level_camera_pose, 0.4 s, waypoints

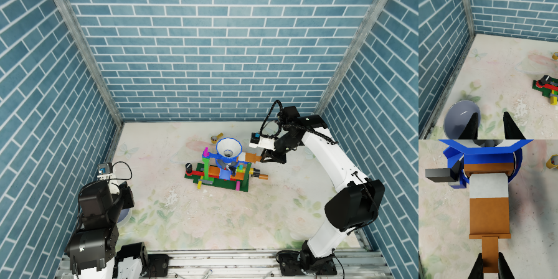R 215 672 459, -46 89 9, 18 0 98, 16. L -283 610 310, -18 53 83, 98 -1 21, 30. Camera 903, 1 77 64, 100 -1 0
R554668365454589509518500598016 L429653328482553583598499521030

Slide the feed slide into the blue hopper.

R550668365454588508518500598014 L429653327482552583598500521030
